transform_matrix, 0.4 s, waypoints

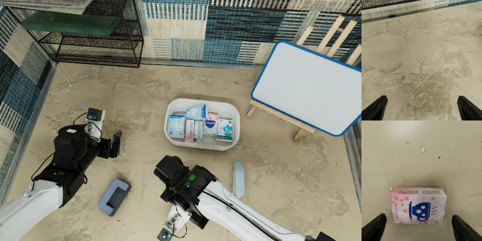R 204 -7 48, -10 8 -99, 52 86 2, 91. L 409 267 82, 80 -7 -60, -16 -98 -10, 93. Camera 145 -3 762, 42 4 -91, 8 -100 -1
right matrix: -0.851 0.515 -0.104 0.204 0.509 0.857 0.083 -0.007 0.132 0.017 -0.991 0.048; gripper: 0.091
left matrix: 0.578 -0.158 0.800 0.409 -0.177 -0.982 -0.065 0.267 0.796 -0.104 -0.596 0.082; gripper: 0.093

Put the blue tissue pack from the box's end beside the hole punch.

right matrix: -0.598 0.801 -0.003 0.234 0.786 0.588 0.190 -0.056 0.154 0.112 -0.982 0.084; gripper: 0.092
left matrix: 0.632 -0.490 0.600 0.416 -0.530 -0.838 -0.125 0.208 0.564 -0.239 -0.790 0.101
